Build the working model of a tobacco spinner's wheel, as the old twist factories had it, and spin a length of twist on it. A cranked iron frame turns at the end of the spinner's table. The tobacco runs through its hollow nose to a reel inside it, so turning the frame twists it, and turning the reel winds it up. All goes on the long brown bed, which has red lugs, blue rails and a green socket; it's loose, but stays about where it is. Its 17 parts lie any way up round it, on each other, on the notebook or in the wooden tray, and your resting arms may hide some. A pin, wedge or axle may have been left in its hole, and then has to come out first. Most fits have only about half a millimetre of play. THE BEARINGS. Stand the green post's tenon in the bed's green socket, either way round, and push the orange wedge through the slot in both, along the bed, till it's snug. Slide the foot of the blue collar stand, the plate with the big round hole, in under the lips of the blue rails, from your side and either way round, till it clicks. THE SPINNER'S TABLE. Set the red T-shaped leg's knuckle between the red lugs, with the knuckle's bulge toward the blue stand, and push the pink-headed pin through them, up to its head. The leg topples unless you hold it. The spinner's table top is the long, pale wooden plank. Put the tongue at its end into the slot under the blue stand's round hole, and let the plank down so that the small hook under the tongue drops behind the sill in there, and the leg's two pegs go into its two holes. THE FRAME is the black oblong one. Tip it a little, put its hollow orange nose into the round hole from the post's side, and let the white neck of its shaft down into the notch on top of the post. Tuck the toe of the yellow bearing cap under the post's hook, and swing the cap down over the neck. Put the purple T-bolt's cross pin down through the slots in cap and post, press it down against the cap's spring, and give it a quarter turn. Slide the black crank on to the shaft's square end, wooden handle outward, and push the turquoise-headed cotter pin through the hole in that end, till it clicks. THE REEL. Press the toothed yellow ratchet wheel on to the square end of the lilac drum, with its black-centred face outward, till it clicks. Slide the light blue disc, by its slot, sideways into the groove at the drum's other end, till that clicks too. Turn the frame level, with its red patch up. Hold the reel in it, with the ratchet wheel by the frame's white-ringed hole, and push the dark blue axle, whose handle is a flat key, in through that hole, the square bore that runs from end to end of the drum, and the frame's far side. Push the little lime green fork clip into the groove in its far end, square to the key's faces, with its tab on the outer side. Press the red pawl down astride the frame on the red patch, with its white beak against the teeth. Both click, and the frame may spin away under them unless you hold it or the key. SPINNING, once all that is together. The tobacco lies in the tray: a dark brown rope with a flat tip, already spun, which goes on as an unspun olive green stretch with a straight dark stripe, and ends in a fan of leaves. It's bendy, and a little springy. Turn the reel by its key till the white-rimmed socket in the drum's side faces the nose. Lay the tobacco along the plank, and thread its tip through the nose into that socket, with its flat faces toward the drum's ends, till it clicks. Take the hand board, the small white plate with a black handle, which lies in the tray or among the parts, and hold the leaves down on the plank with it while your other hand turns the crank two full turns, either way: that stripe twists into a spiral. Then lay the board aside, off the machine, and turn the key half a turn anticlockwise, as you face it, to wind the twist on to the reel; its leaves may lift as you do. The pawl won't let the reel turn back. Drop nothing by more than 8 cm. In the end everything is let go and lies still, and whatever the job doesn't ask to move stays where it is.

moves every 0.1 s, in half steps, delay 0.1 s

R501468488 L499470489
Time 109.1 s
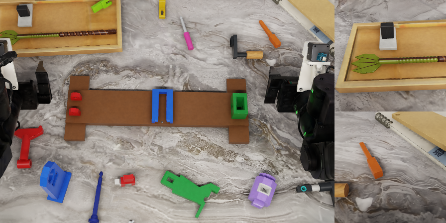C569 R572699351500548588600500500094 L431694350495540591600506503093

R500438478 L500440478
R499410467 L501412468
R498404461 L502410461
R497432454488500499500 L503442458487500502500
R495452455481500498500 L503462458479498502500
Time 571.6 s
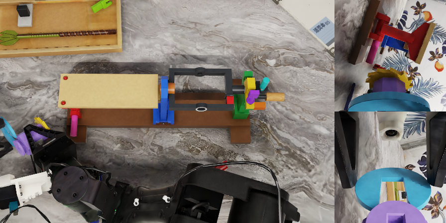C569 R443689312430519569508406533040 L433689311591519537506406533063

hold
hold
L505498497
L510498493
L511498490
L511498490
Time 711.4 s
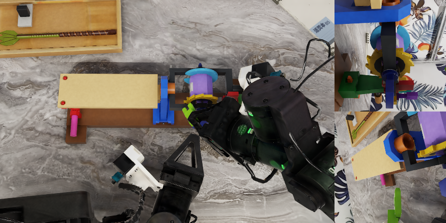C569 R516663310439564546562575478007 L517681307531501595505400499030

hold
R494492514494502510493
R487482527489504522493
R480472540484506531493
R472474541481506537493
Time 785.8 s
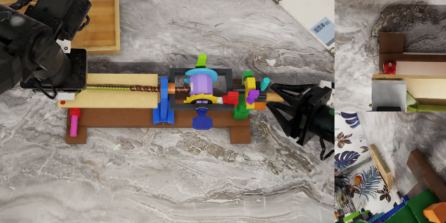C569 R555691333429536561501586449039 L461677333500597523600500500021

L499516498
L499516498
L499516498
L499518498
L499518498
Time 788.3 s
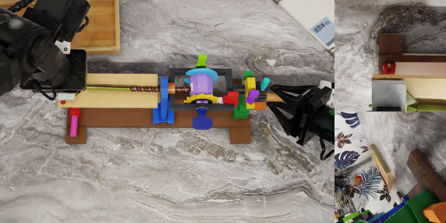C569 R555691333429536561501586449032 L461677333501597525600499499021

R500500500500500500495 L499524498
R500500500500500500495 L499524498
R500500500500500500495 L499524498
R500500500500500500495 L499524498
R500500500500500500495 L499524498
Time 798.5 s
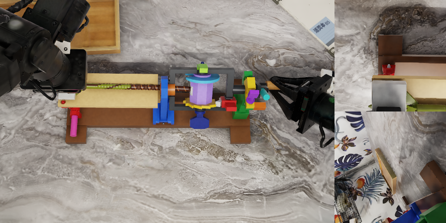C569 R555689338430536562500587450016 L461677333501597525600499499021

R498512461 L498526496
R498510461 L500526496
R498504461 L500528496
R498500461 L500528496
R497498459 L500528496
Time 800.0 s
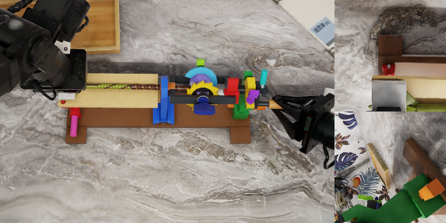C569 R556689328431539561501584446016 L461677333501597525600499499021

R495470482508494503500 L498528496
R496468484508494503500 L498528496
R495466487509494504500 L500528496
R495464489509494504500 L500528496
R496462493509494504500 L498528496
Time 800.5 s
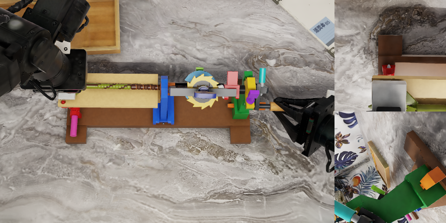C569 R556686326431540561501584446016 L461677333501597525600499499021

R495460496509494504500 L498528496
R496460497509494504500 L500528496
R496456502511494503500 L500528496
R496454506513494503500 L500528496
R496450509513494503500 L498528496
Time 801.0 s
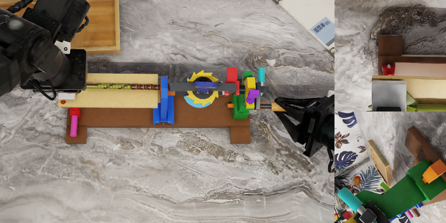C569 R556685325431541559500582443016 L461677333501597525600499499021

R497448511515494503500 L498528496
R499446516519494502500 L500528496
R499444521521494501500 L500528496
R499442525521494501500 L498528496
R499440528522494500500 L500528496
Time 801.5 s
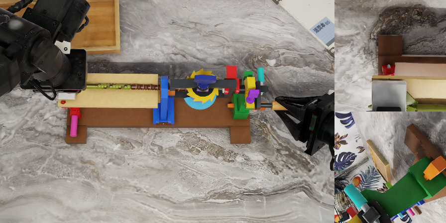C569 R556684326431542558500581441016 L461677333501597525600499499021

R498442530523496502500 L500528496
R498444535525496501500 L500528496
R498444539525496501500 L500528496
R499444541525494501500 L499528494
R497444542527494500500 L499526494
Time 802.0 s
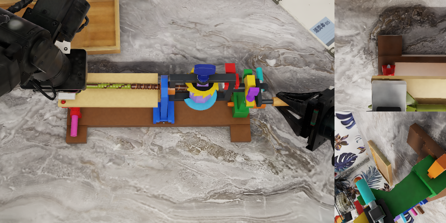C569 R556682327430543558499580440016 L461677333501597525600499499021

R497446542527494500500 L499528494
R497448542527496500500 L499526494
R497450542527496500500 L499526494495500503490
R497454542526496498500 L499526494495500503490
R497456542524496499500 L498526492495500503490
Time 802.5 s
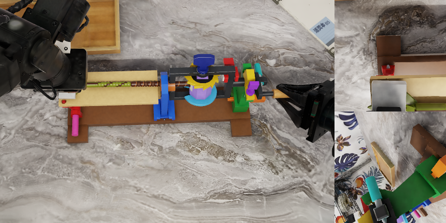C569 R556681331430542558499580440016 L461677334501597526600499499021

R497460542524496499500 L498528492495500503490
R497462538524496499500 L496526493495500503490
R496466536522496500500 L498526492493500504490
R496470536522496500500 L498528492493500504490
R496472536522496500500 L498528492493500504490
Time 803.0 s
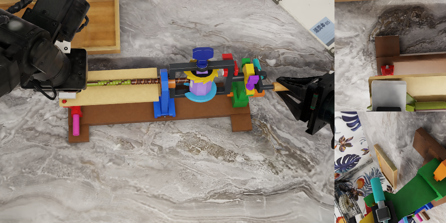C569 R556681335430541558500581442017 L461677334502596526600498499021

R494474532520496499500 L496528493493500504490
R495480530518498500500 L495528491493500504490
R494484528515498499500 L495528491493500504490
R495490525515498499500 L495528491493500504490
R494492523513498500500 L495528491493500504490
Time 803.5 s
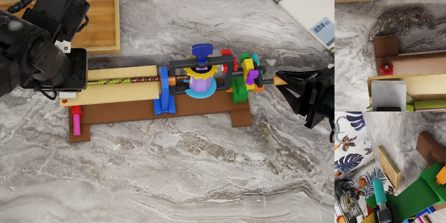C569 R556682338430539560500584446017 L461677334502596527600498499021

R494498519512498501500 L495528491493500504490
R494502514509498500500 L495528491493500504490
R493508513506498499500 L495528491493500504490
R494510510 L495528489491500505490
R494514505 L495528489491500505490
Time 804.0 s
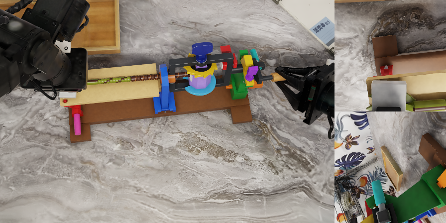C569 R556682340429536560500586448017 L461677334502596527600498499021

R495518503 L495526489491500505490
R495522498 L495528489491500505490
R494524496 L495528489491500505490
R495526491 L495528489491500505490
R496524488 L495528489491500505490
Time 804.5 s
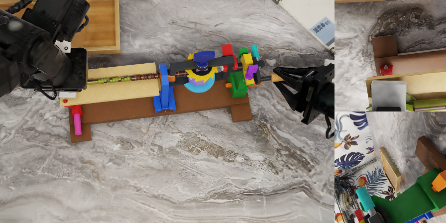C569 R556685341429536560501586449017 L461677334502596527600498499021

R496522484 L495530489491500505490
R495520482 L495530489491500505490
R497524477 L495530489491500505490
R497526472 L495532489491500505490
R498528470495500503500 L495532489491500505490
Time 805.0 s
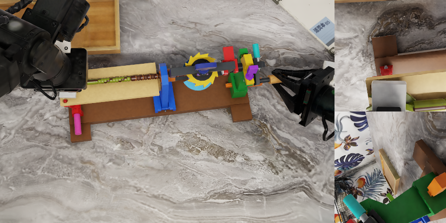C569 R556686341430535562502588452017 L461677334502596527600498499021

R497530468493500504500 L495534489491500505490
R498530465491500505500 L495534489491500505490
R498532461488500504500 L495534489491500505490
R497534454488498504500 L495534489491500505490
R496534453486498503500 L495534489491500505490
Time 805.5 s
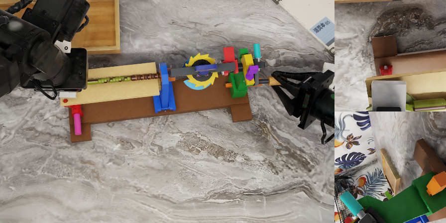C569 R556686340430533563502590455017 L461677334502596527600498499021

R496534448484498504500 L495534489491500505490
R496532444482498505500 L495534489491500505490
R496532439482496505500 L495532489491500505490
R496532439483496506500 L495532489491500505490
R494534445483496506500 L495532489491500505490
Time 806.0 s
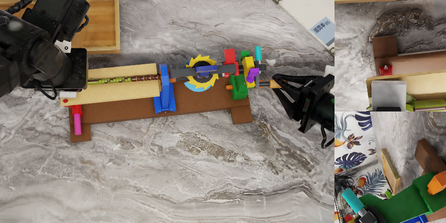C569 R556686338431533565502590457017 L461677334503596527600498499021

R492534450483496506500 L494530488491500505490
R492534454481494507500 L494530488491500505490
R492534454481494507500 L494530488491500505490
R492534454481494507500 L494530488491500505490
R492534454481494507500 L494530488491500505490
R492534454481494507500 L494530488491500505490
R492534454481494507500 L494530488491500505490
R491534448481494507500 L494530488491500505490
R493534443481494507500 L494530488491500505490
R492534441481494507500 L494530488491500505490
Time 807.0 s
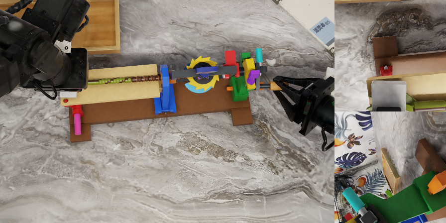C569 R556686337432532565503591458016 L462677334503596527600497499021

R492534437481494507500 L494532488491498505490
R492534437480494508500 L492532488492498506490
R490534437480494508500 L492530488492498506490
R490534437480494508500 L492532488490498507490
R490534437481494507500 L491532487490498507490
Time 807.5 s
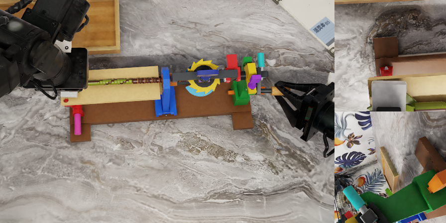C569 R557685334432533566503590457016 L462677334503596527600497499021

R489536438481494507500 L491530487490498507490
R489534438482492509500 L491532487490498507490
R490536437482492509500 L491532487490498507490
R489536438480492510500 L491532487490498507490
R488536437480492508500 L489532488490498507490
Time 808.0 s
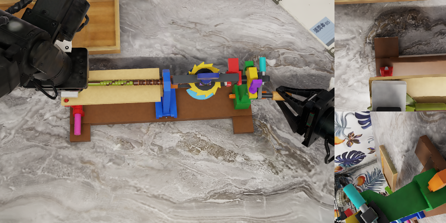C569 R557685331432533566503591458016 L462677334504596527600496499021

R487536435480494508500 L489534488490498507490
R488536437480494508500 L489532488490498507490
R488536437480492510500 L488532486490498507490
R488536437480492510500 L488532486490498507490
R486536438480492510500 L488532486490498507490
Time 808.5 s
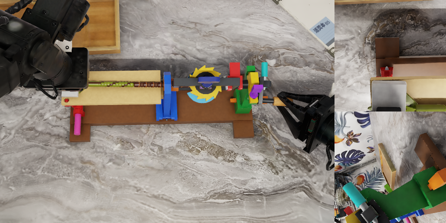C569 R557685328432533566503591458016 L462677334504596528600496499021

R486536442480492510500 L488532486491498509490
R485536449480492510500 L488532486489498510490
R486536451480492510500 L486532487489498510490
R486536451480494510500 L486532487489498510490
R486536451480494510500 L487532484489498510490
R486536451480494510500 L486532487489498510490
R484536452480494510500 L486532487489498510490
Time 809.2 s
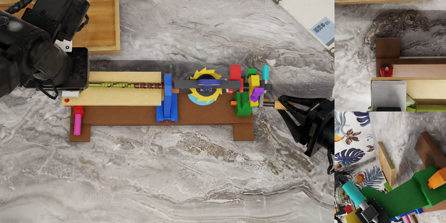C569 R557685327432533566503591458016 L462677334504596528600496499021

R485536454480494510500 L486532487489498510490
R488532459480494510500 L486532487489498510490
R492526466480494510500 L486532487489498510490
R495520473480494510500 L486532487489498510490
R498516479482494509500 L486534487489498510490
R501512484484494508500 L486534487489498510490
R505506488486494507500 L486534487489498510490
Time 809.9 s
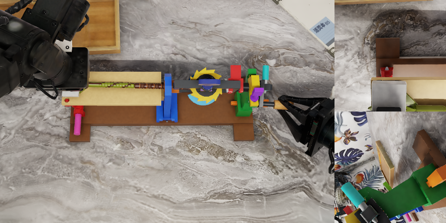C569 R557685327431535563502589454016 L462677334504596528600496499021

R508500494489496505500 L486534487489498510490
R509496500491498505500 L486536485489498510490
R508496498496498505500 L486536487489498510490
R507496496 L486536487489498510490
R507496496 L486536485489498510490
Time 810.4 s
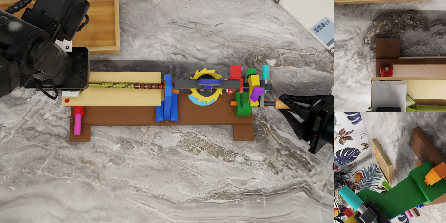C569 R558685327429537560501586448016 L462677334504596528600496499021

R507496496 L486538485489498510490
R507496496 L486538485489498510490
R507496496 L486538485489498510490
R505496497 L486538485489498510490
R505498497 L486538485489498510490
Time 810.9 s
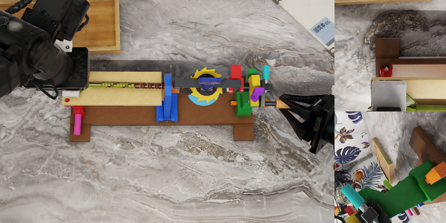C569 R558685327428536560501586449016 L462677334505596528600495499021

R505498497 L486536485489498510490
R505498497 L486536485489498510490
R503492496 L486536485489498510490
R501486497 L486536485489498510490
R501486497 L486536485489498510490
R501488497 L486536485489498510490
R501490497 L486534485489498510490
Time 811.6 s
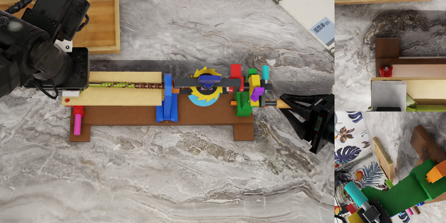C569 R558684327428536559501586449016 L462677334505596528600495499021

R501490497 L486536485489498510490
R501490497 L486536485489498510490
R501490497 L486536485489498510490
R501492497 L486536485489498510490
R501492497 L486536485489498510490
R499486498 L486536485489498510490
R497480499 L486536485489498510490
R498476501 L486538485489498510490
R498474501 L486538485489498510490
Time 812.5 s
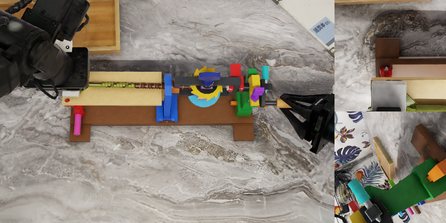C569 R558683327428536559501586449016 L462677334505596528600495499021

R497472504 L486538485489498510490
R498470505 L486538485489498510490
R498468510 L486536485489498510490
R497466513 L486536485489498510490
R498466514506502499500 L486536485489498510490
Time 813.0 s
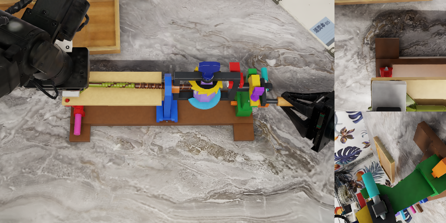C569 R558681327428538559500584446016 L462677334505596528600495499021

R498464517508502498500 L486536485489498510490
R499464521510502497500 L486536485489498510490
R500462522512502496500 L486536485489498510490
R499466521512500496500 L486536485489498510490
R500470518512500496500 L486536485489498510490
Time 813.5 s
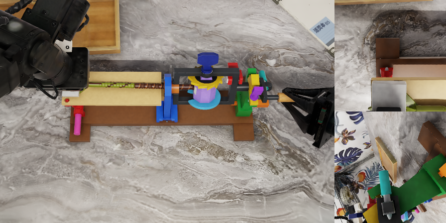C569 R558680328429538559499584445016 L462677335505596528600496499021

R501474515510500497500 L486536485489498510490
R500476513510502497500 L486536485489498510490
R500478513510502497500 L486536485489498510490
R499478512510502497500 L486536485489498510490
R500478513512500496500 L487536484489498510490
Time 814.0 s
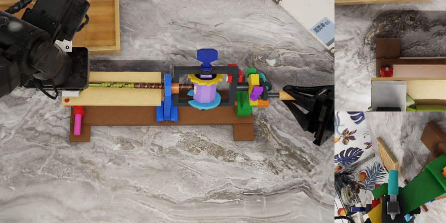C569 R558679329429538559499584445016 L462677335504596528600496499021

R501480511512500496500 L487536484489498510490
R500484509510500497500 L487536484489498510490
R502490504 L487538484489498510490
R500494500 L487538484489498510490
L487538484489498510490
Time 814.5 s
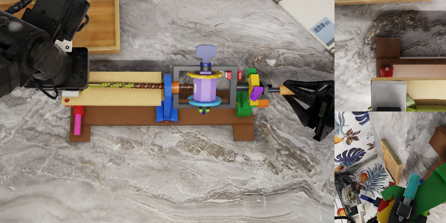C569 R558677331430537561501586449016 L462677335504596528600496499021

L487538484489498510490
L486536485489498510490
L486536485489498510490
R499496503 L486536485489498510490
R498494510 L486536485489498510490
R498494514 L486536485489498510490
R498492519 L486536485489498510490
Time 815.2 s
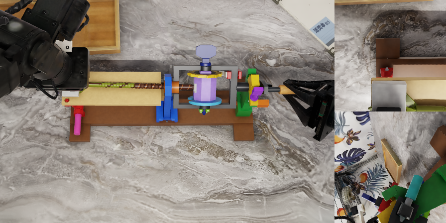C569 R558676331430537561501586449016 L462677335504596528600496499021

R500492522 L486538485489498510490
R501494524 L486538485489498510490
R499496525 L486538485489498510490
R500498527 L486538485489498510490
R499500525 L486538485489498510490
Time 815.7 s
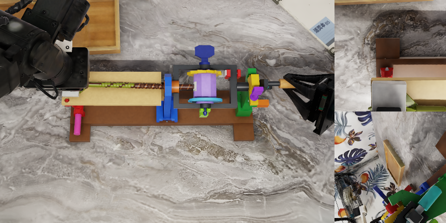C569 R558675333430536561501586449016 L462677335504596528600496499021

R502504526 L487536484489498510490
R502506526 L486536485489498510490
R502508526 L487536484489498510490
R502510526 L487536484489498510490
R502514526 L486536485489498510490
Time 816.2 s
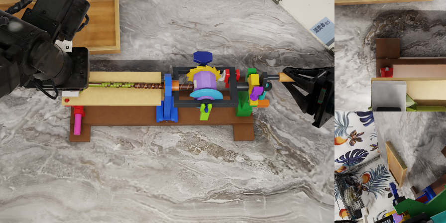C569 R558675337429536561501586450016 L462677335504596528600496499021

R501514524 L487536484488498508490
R503518523 L487538484489498510490
R502522521 L487538484489498510490
R502522521 L487538484488498508490
R503526519 L488536486488498508490
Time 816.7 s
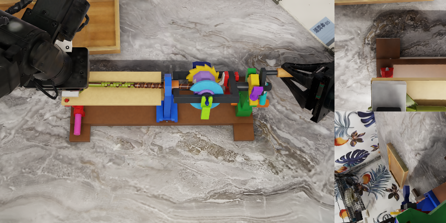C569 R557676339429535561501587451016 L462677335504596528600496499021

R502530517 L487536484488498508490
R504530516 L487536484488498508490
R503534514493502499500 L487536484488498508490
R504536512493502499500 L487536484488498508490
R503538510493504499500 L487536484488498508490
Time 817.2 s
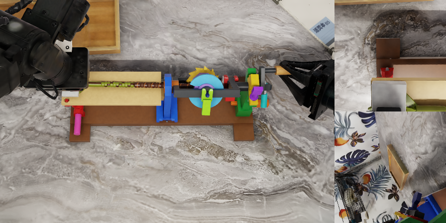C569 R557678341428533561501588452016 L462677335504596528600496499021

R503540505493504499500 L487536484488498508490
R504544503491504500500 L487536484488498508490
R503546501490504498500 L487536484488498508490
R500500500500500500500 L487536484488498508490
R500500500 L487536484488498508490
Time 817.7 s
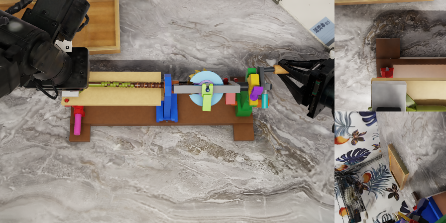C569 R557679342427532560501589453016 L462677335504596528600496499021

L487536484488498508490
R501504502 L487536484488498508490
R501504502 L487538484488498508490
R504504498493504499500 L487538484488498508490
R506506495487506497500 L487538484488498508490
R505508497487506497500 L487538484488498508490
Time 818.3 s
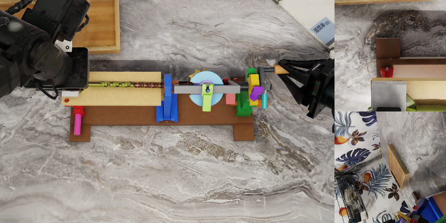C569 R557679342427533561500588453016 L462677335504596528600496499021

R504510498489504497500 L487536484488498508490
R504518503492504497500 L487536484488498508490
R504522507492504497500 L487536484488498508490
R504528507494504496500 L487536484488498508490
R505532509495504498500 L487536484488498508490
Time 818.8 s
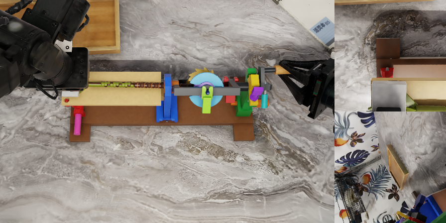C569 R557678342428534560500587451016 L462677335504596528600496499021

R505538509495504498500 L487536484488498508490
R504542507493504499500 L488538486488498508490
R505546504492504497500 L487538484488498508490
R504548500492504497500 L487538484488498508490
R506548499492504497500 L487538484488498508490
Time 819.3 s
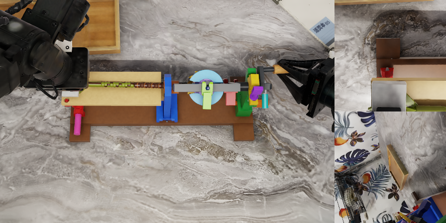C569 R557680343427533560500588452016 L462677335504596528600496499021

R506552495492506497500 L487538484488498508490
R505556493489506497500 L487538484488498508490
R503556489487506497500 L487538484488498508490
R503556489483506498500 L487538484488498508490
R503554489483506498500 L487538484488498508490
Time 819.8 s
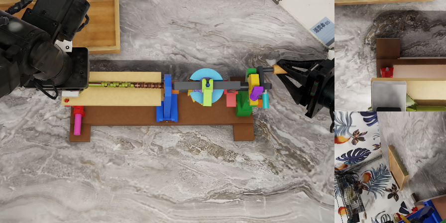C569 R557681343427531561501590456016 L462677335504596528600496499021

R503554489481506498500 L487536484488498508490
R503554489481506498500 L487536484488498508490
R505554488481506498500 L487536484488498508490
R505550488483506498500 L487536484488498508490
R503540489486504498500 L487536484488498508490
